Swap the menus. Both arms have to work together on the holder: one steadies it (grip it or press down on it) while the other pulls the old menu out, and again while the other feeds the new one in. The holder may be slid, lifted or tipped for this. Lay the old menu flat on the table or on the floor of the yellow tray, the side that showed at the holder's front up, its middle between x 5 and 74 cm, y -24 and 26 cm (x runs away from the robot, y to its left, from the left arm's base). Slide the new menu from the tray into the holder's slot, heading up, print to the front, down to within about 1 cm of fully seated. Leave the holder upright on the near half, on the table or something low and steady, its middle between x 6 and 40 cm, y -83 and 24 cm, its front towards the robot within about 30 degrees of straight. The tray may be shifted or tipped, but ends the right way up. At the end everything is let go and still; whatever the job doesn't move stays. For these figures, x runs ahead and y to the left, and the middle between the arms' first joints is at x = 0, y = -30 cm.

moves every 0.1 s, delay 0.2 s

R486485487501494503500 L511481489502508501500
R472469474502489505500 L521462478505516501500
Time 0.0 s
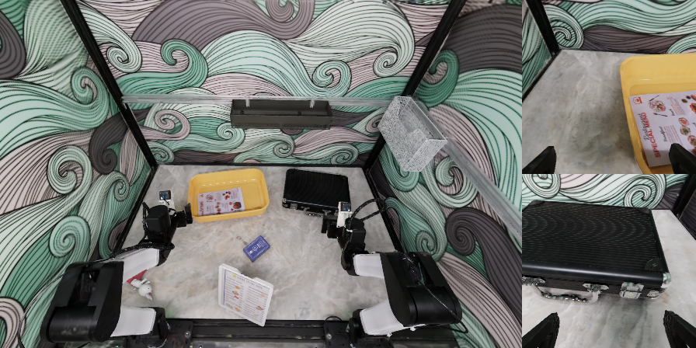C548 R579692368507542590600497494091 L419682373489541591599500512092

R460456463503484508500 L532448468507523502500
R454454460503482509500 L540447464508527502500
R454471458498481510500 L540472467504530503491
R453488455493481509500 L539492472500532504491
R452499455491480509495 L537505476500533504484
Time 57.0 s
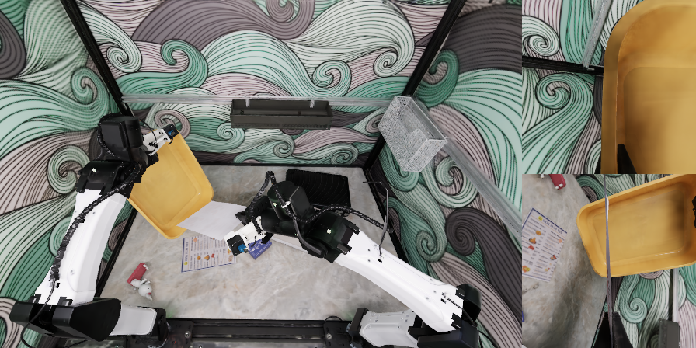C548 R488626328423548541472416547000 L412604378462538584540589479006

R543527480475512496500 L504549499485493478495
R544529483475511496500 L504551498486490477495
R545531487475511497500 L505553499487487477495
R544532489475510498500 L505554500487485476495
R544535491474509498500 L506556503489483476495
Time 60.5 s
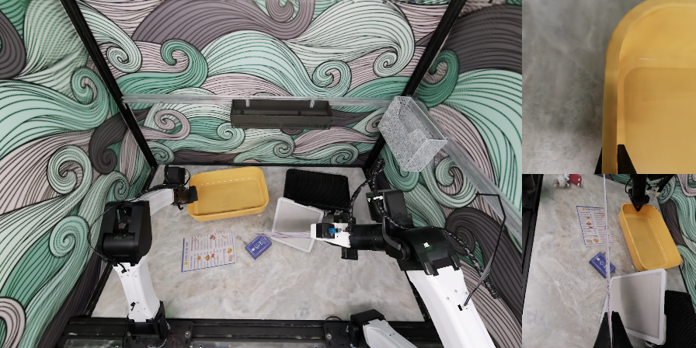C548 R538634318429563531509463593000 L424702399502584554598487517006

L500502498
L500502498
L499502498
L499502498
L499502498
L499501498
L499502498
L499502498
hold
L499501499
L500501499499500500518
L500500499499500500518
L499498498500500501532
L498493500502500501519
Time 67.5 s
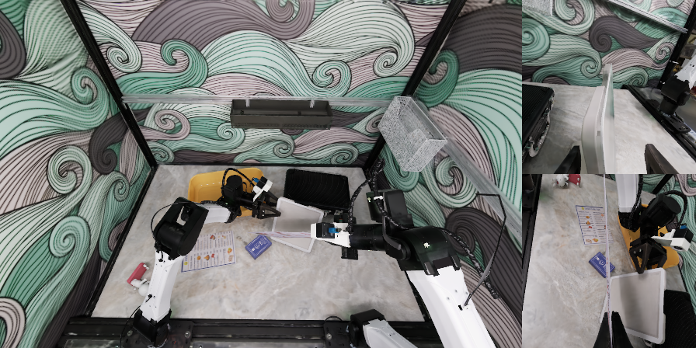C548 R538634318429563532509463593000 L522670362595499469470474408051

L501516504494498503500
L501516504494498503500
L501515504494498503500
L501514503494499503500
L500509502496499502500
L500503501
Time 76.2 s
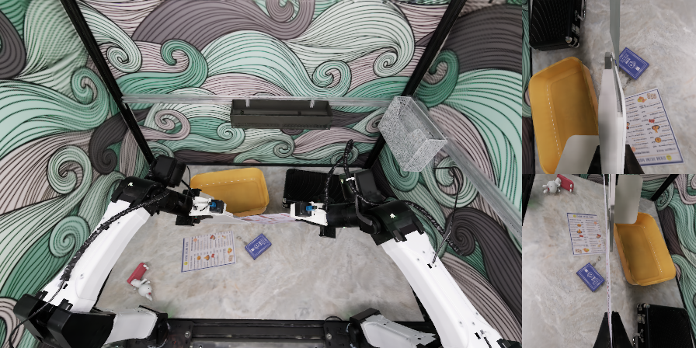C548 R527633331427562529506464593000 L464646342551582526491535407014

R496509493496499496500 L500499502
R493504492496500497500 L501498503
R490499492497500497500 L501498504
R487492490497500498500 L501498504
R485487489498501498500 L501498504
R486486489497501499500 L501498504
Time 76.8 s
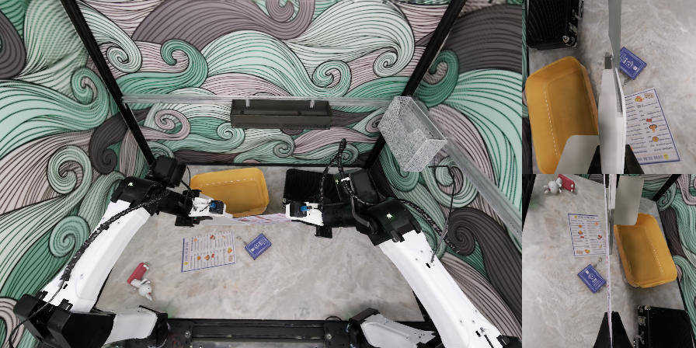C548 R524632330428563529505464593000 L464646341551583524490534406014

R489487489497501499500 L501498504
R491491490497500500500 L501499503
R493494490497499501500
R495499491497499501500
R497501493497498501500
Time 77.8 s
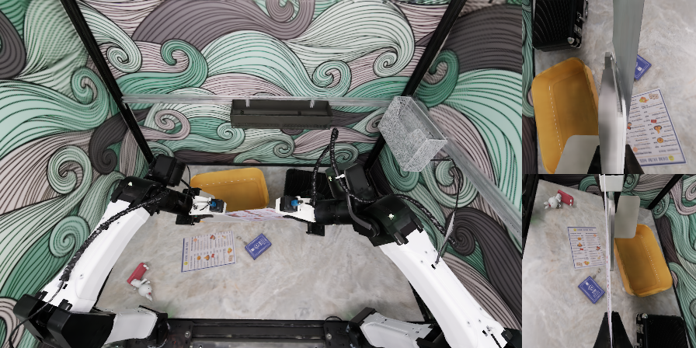C548 R517624328427561530508464593000 L465645343551582527491536407014

R497502494499497501500 L499502499
R498502494499497501500 L499502499
R498502494499497501500 L499502499
R498501494 L500501498
R498500494 L500501498
R499500494
R499500495
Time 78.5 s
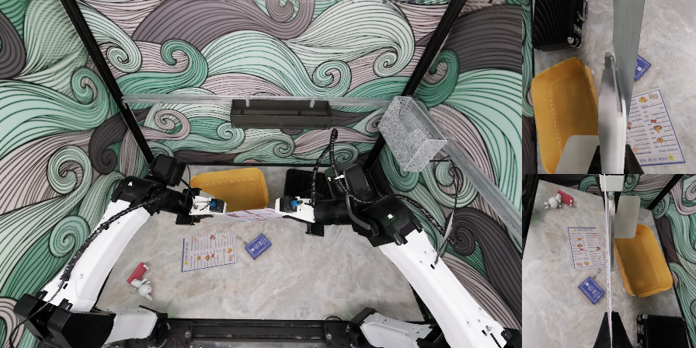C548 R517624328427561530508464593000 L465645343551582526491536407014

R499500495
R499499495
R499499496
R499499496
R499499496
R499499496
R499499496
R499499497
R499499497
R499500497
R500499497
R500499498
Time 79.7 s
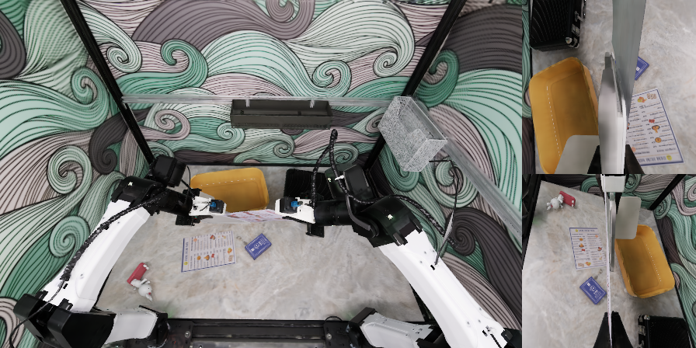C548 R517625328427561529507465593000 L465646342551582525490535407014

R499499498
hold
R503505502501499504500
R506511506502498508500
R506517510502497511500
R505519513503497512500 L499499502
R500521516503497511500 L499499502
R497523519503497511500 L499499502
R490524520503498509500
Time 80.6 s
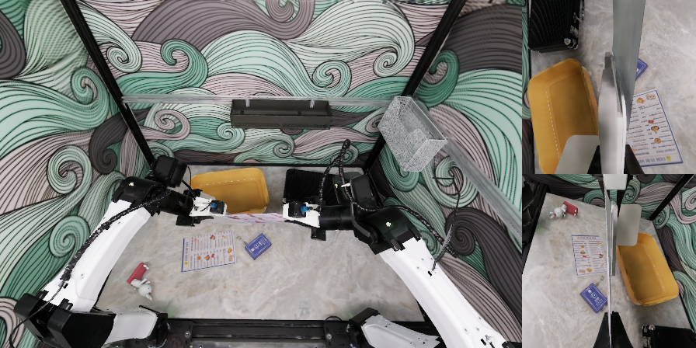C548 R519630328419552526508465593000 L465646342551582525490535407014

R485525521503498508500 L501498501
R478526521503500505500 L503497500
R472527522502500504500 L503497500
R469526522 L504497499
R469523521502502500500 L504497500
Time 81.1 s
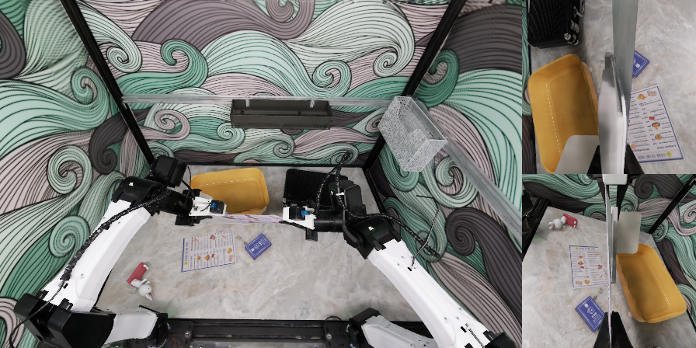C548 R515638332412541523508464593000 L464646342549583526490535407014

R471522520503503499500 L504497500
R472522519503504498500 L504497501
R472522519503504498500 L504497501
R473522519503505498500 L503497501
R480519517503505498500 L502497502
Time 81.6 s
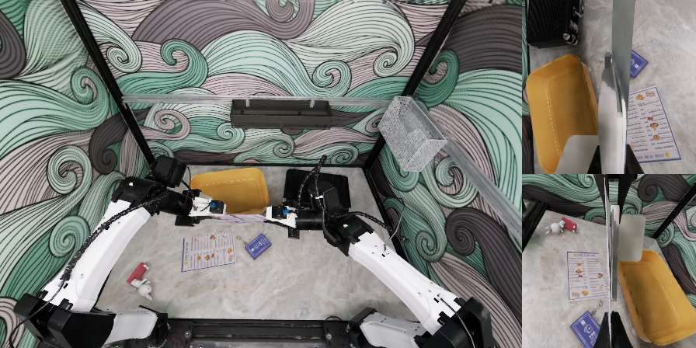C548 R504644336410539520506466594000 L464646342549583525491534406014

R482519516503505497500 L502498502
R483518515503505497500 L502498502
R482520516503505497500 L504498501
R481520515502505497500 L506497500
R484519513502505497500 L509497498501502497490
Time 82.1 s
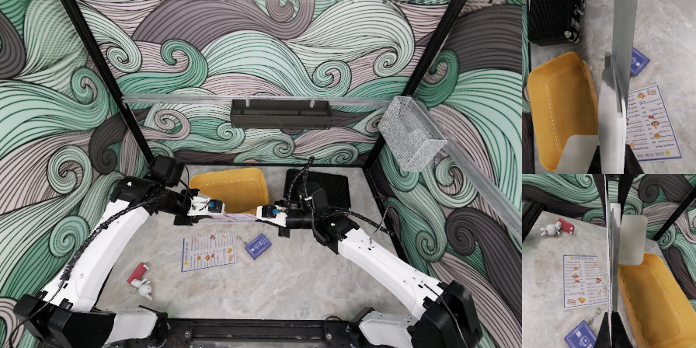C548 R498647338410538520506465593000 L462647343549583527492535407014

R484519512502505497500 L511496497501503496490
R484518512502505497500 L513495497501503495490
R482519513502504497500 L514495496500504495490
R481520513502504498500 L515495496500504494490
R482518512502504498500 L516494495500505494490
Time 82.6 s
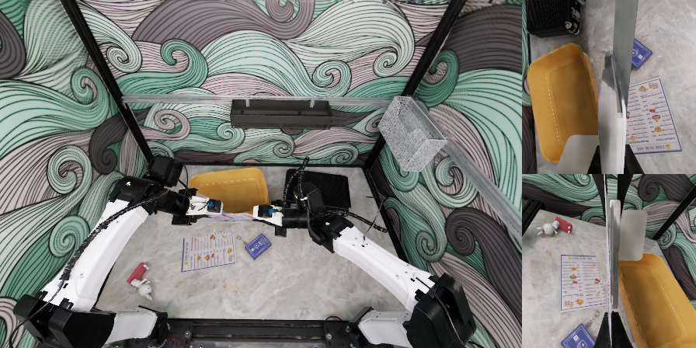C548 R496649340410539521506465593000 L460647343545585528493535407014

R484514510503504498500 L517494495500505493490
R490511509503504498500 L513495498501503495490
R494508510503504499500 L505497501502502498490
R495508510503504499500 L503498502
R495508510503504499500 L502498502
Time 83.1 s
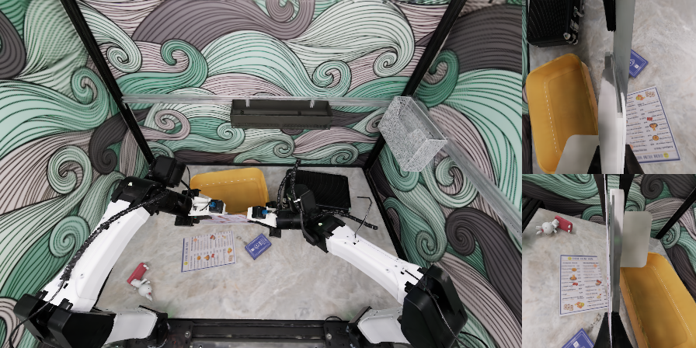C548 R493652340410539520506466594000 L464646342550583525492534406014

R496508509503504499500 L501498501
R498506507502504499500
R500505506502503498500
R502504505501502498500
R502504504 L498501499
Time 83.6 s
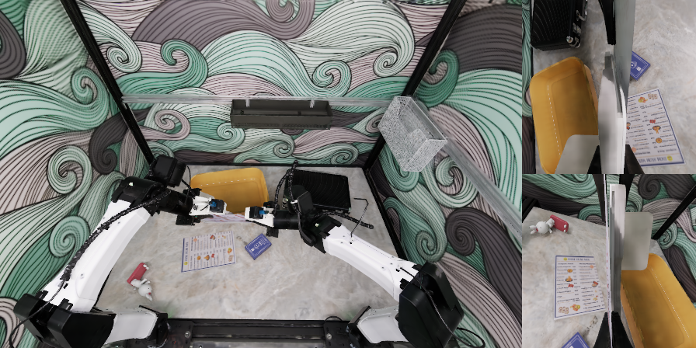C548 R491652342411539522508464593000 L465646343551582526491535407014

R503504503 L498501499
R503504503 L498501498
R503504502 L498501498
R503504502 L498501498
R502504502 L498501498
R502504502 L498501498
R502504502 L498501498
R502504502 L498501498
R502504502 L498501498
R502503502 L498501498
R502503502 L498501498
R502503502 L498501499
R502503502 L498501499
R502502502 L498501499
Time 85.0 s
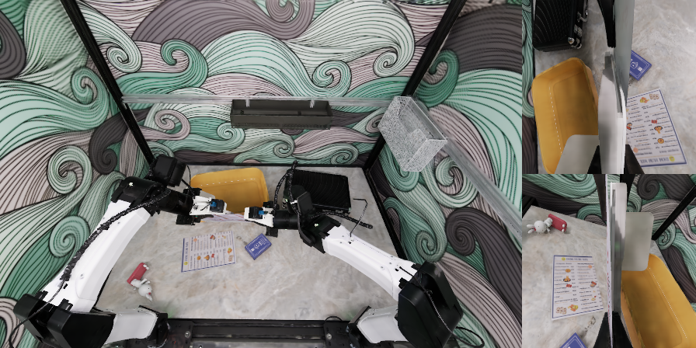C548 R490652342411539523508462592000 L465646343551582527491536407014

R502502502 L498501499
R502502502 L498501499
R502502502 L498501499
R501501501 L498501499
L499501499
L499501499
L499501499
L499501499
L499501499
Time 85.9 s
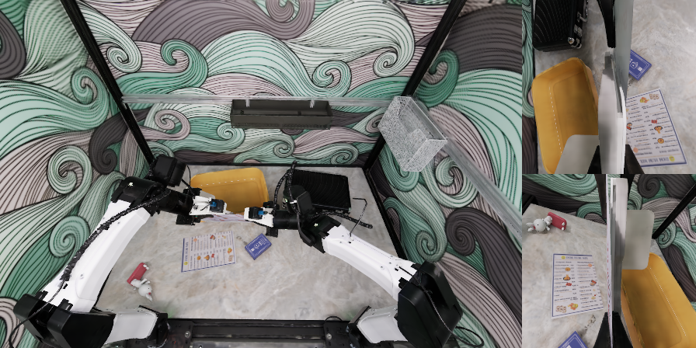C548 R491653342411539523508462592000 L465646343551582527491536407014

hold
hold
hold
hold
hold
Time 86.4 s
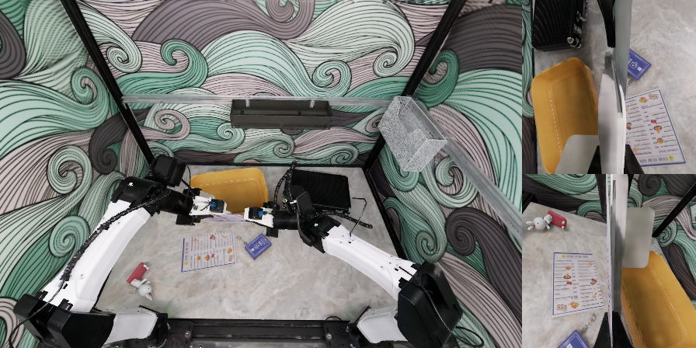C548 R491654342412540523508463592000 L465646343551582527491536407014

hold
R500498501500500501514
R500498501500500501511
R499496501500501502507
R499490503501502504500
R499489503501502504500
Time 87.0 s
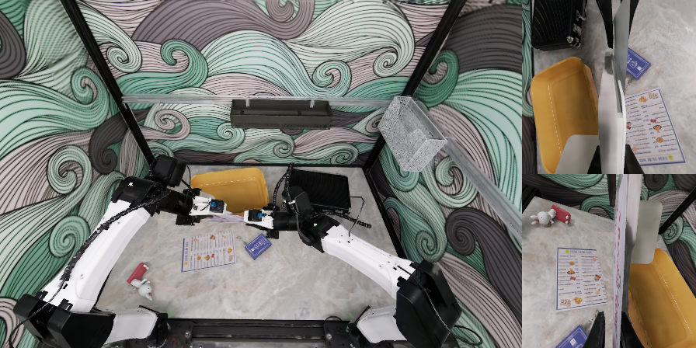C548 R491656341412543522505463593012 L465646343551582527491536407014

R499489503501502504500
R501489503501502504514
R504489502502502503514
R524481496502501503516
R543473491502501502508
